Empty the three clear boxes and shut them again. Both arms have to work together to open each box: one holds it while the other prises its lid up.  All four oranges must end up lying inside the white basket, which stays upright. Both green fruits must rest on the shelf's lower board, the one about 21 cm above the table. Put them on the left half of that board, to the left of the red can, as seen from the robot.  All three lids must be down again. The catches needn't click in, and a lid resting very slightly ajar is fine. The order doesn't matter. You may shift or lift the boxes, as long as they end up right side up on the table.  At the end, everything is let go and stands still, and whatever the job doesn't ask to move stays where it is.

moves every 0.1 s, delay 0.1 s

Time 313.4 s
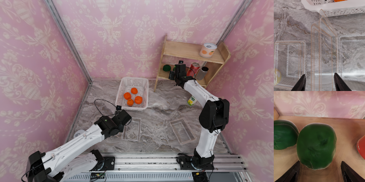C551 R581642408523551583596500473074 L467664317485585550597522491048

R491478468506503501500 L506488505505498513494
R492477470507503502500 L503489503505497514494
R493479469506504502500 L503489503504497516494
R495485472505503502500 L508490503504498520494
R496483482505503502500 L509491502504498521494
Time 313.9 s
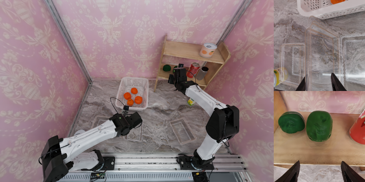C551 R578639398523550583596500473074 L472662317473581552593536492038

R500485490505503502500 L506491501505498522494
R501489493504503501500 L505490501505498522494
R501490493504503501500 L506490501505498522494
R501490493504502501500 L506491501505499523494
R500489494503502501500 L515497500504499514523
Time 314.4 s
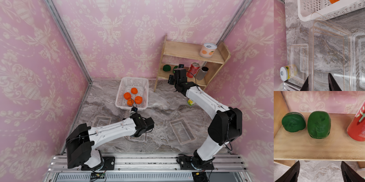C551 R578638395525549584596500472074 L479662317453570554580559494027

R499489496503501501500 L525504499502499504525
R499493499 L521503500502499500515
R499497500 L525507499501499496519
L530514497499499492518
L528515497499499493510
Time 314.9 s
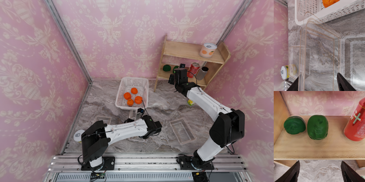C551 R577635394525547585596502470074 L487664316453568556580559495064

L532520497498499489505
L535523497498499486505
L535525498498499484500
L534526498498500482500
L526523499498500485500
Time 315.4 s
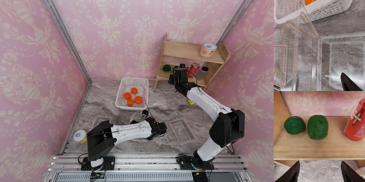C551 R577635394525547585596502470074 L498671316464576555589546495073

L518521498498500488500
L514518498498500490500
L514516498498500490500
L513518497498500490500
L514521498498500490500
